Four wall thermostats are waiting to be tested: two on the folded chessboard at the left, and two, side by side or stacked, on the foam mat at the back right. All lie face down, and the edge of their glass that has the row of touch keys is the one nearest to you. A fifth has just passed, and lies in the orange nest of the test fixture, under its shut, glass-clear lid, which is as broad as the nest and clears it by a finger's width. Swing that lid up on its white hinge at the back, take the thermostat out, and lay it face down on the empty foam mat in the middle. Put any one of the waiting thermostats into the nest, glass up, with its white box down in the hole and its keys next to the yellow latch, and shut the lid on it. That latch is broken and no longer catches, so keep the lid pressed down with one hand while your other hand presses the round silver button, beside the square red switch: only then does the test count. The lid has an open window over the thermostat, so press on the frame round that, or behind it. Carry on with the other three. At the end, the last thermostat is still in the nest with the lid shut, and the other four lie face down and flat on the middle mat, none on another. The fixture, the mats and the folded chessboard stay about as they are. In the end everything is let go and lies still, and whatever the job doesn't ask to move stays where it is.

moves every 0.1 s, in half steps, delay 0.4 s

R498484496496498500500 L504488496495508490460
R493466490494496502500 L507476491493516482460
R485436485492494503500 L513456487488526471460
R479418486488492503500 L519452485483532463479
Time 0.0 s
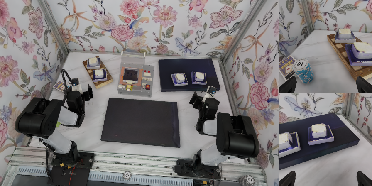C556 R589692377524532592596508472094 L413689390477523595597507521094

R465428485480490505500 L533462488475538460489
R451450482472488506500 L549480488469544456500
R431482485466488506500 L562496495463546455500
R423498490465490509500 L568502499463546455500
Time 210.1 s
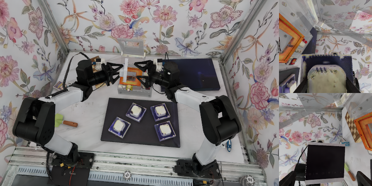C556 R494654389414510550510599497093 L477656392583513554510401508052

R489478511507504510500 L502470498513498489490
R493476511507504508500 L498468496513498491490
R493478509509502507500 L498472496514498493490
R493480509506502506500 L496476496512496495490
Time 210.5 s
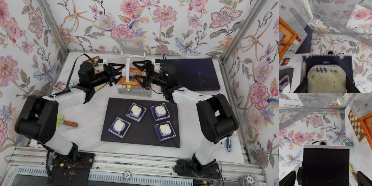C556 R491654390414507550505600495093 L480656392584507553503400508052

R493480509506502506500 L496480496512496495490
R494486506506502504500 L496482496510498497490
R498492504 L498482496508498497490
L500482496506500498490
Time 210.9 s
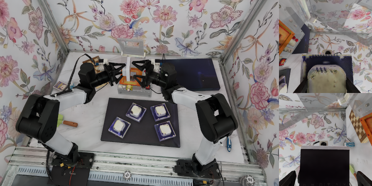C556 R491653390414505551504600496093 L480654392584504554501400506052

L500486496
L500490496
L500492496
L500494496
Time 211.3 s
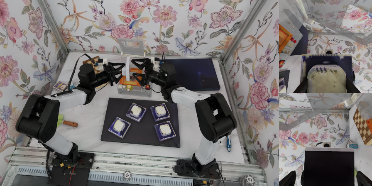C556 R490651391414502551502600499093 L480653392584502555500400503052

hold
hold
L500504500
L500506500
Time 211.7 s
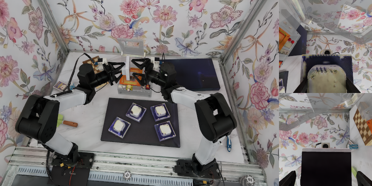C556 R490651391414502551502600499093 L480652391584501555500400502052

L500504500
L500504500
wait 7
R494502496500498500500 L504502500
R489500493 L508502495500502500490
R487500491500496500500 L512502495
R487500491 L512502493
R492500495 L508502495500502500490
R494500494 L506502498
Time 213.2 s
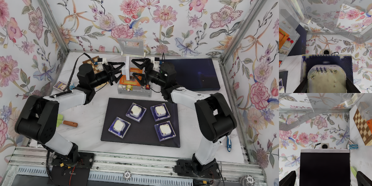C556 R490651391414502551502600499093 L480652391584501554500400502052

R496500496
hold
hold
hold
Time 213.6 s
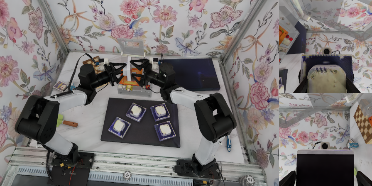C556 R488651390413502550502600499093 L481652390585501553500400502052

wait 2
R498500498500498500500 L502500500
R496500496 L504500498500502500490
R496500496
R496500496
R496500496
R498500498
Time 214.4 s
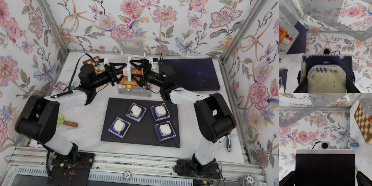C556 R488651389413502550502600499093 L482652390585501553500400502052

hold
hold
hold
R500500500500498500477
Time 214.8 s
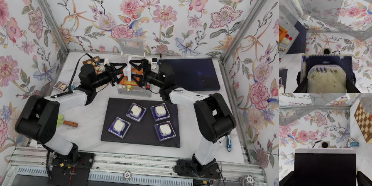C556 R487651389413502549502600499093 L482652390585501553500400502052

R500500500500498500477
R500500500500498500484
R500500500500500500484
R500500502500500500484
L502500500500500500523
L502500500500500500523
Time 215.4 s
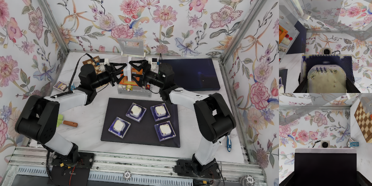C556 R487651389413502549502600499087 L482652390585501553500400502052

L502502500500500500517
R502486498 L502506500
R502484498 L502504500
R502486498 L502504500
R513484507504502502490 L487504511498496502500
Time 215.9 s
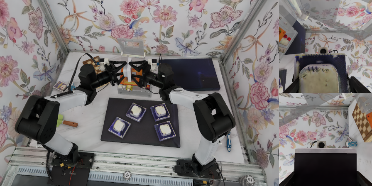C556 R487653389413504549503600497087 L482651390585500553499400501074

R523486514504506502490 L469504520498492502500
R519490515505508492490 L441504520498492502500
R513496513507510481490 L417504520498494502500
R507498512506510475490 L413504514
R503500512509512465490 L439496513494502500500
R501500512515514457490 L467490514490510499500
R499502512516516449490 L482484523484512497500
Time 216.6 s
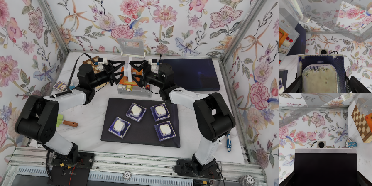C556 R488654390414507550506600497087 L476651393583500556499400501074

R495508508516516445490 L481478536482512495500
R497514508516516443490 L479492542476510496500
R503520510514518441490 L479504542472510496500
R507526514514518439490 L479506540470510496500
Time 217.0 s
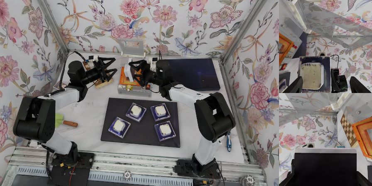C556 R488658393419522555525597498087 L468648396584499554498400501074

R507534518512518439490 L479502540470510496500
R507544520509518437490 L477500540472510496480
R510556521507520435490 L477500542472510496480
R511558519507520435490 L477504542470510496489
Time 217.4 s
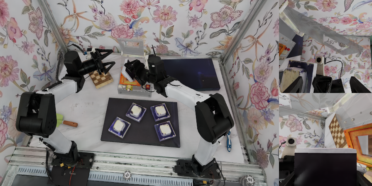C556 R485659394430538561549587502087 L466643403586500550496400507074

R515552519507520435490 L479504542470510496500
R518544521509520435490 L481502542470510496500
R520540523509520437490 L481502542469510494500
R522540520509520437490 L487502541469510494500
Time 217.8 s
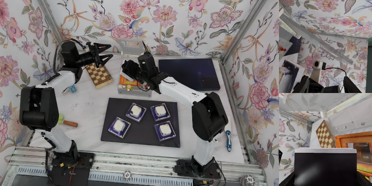C556 R484664397447551567571570503087 L463638409589501546494401515054

R523540518508520439490 L491504539469508494500
R525532512506518449490 L494510529472506496500
R525526510507516455490 L501514518474504498500
R527522508507514459490 L505518514476504498500
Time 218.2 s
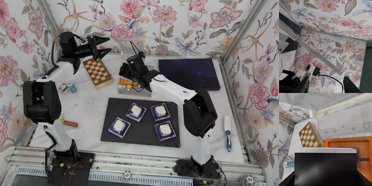C556 R483669400467560573588548500087 L461634416591503541493403522054

R523516510507514463490 L509518513478504498500
R519516509505512466490 L511518515480504497500
R517514507504512472490 L511520511482504499500
R516512505506512468490 L513520507482502499500
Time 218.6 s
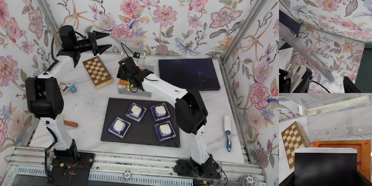C556 R484673401483563575595530497087 L462632419592504538492405529054

R518514505505514464490 L512520505482502499500
R518514505505514462490 L512520505484502499500
R520512501504512470490 L509518507486502499500
R522510496502510476490 L503520508488500499500
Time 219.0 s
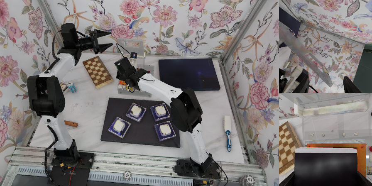C556 R484675403492563577598519494087 L464632421593505536492406533054

R524506496503508482490 L497522508488500499500
R520502499503508486490 L497522508488498499500
R516502499503506488490 L497520508490498501500
R514504499501506490490 L497522508490498501500
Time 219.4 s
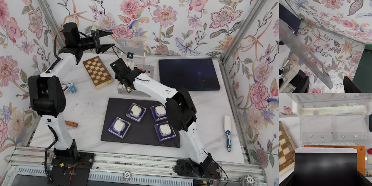C556 R484676404501562578599508492087 L466632420594505535492407535054

R512504497501504492490 L497520508492500501500
R506504498502504494490 L496514506494500500500
R504504498 L498506502
R502504498
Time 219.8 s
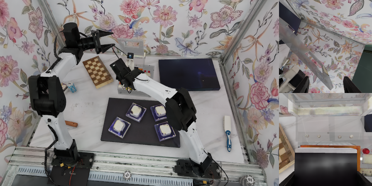C556 R486676404504562579599505491087 L466632420594505535491408537054

R500504500 L500492498
L500492498
L500494498
L500496498
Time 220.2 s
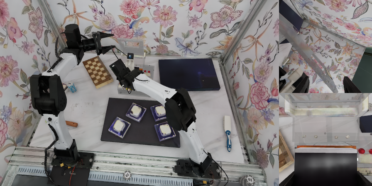C556 R486676403507561579599503489087 L466635421594507534492409541054

hold
hold
R500512500498500500490
R500526500496500496490
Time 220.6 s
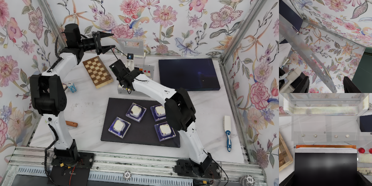C556 R486676403507561579599502489087 L466635421594507534492409540054

R500530502496500496490
R500528500496500496490
R500520500
R500514500496500498490
R500520504
R500524506
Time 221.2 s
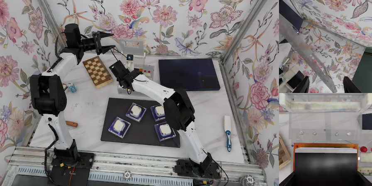C556 R486680403509562578599500489087 L466635421594507534492409540054

R500528506
R503530510
R503530512
R501522510
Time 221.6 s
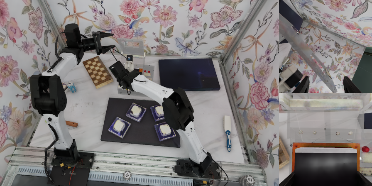C556 R486680404509562578599500489087 L466635421594507534492409540054

R498514506496498500490
R498512504
R498508502
R498508502
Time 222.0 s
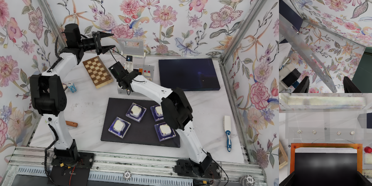C556 R486682405510561578599499488087 L466635421594507534492409540054

R498508502
R498508502
R498508502
R498508502
R498508502
R498506500
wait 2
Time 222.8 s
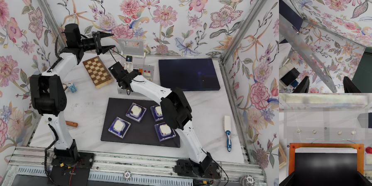C556 R486683405510562578599499488087 L466635421594507534492409540054

hold
R498502500498500500514
R498502498498500500508
R498502498498500500507
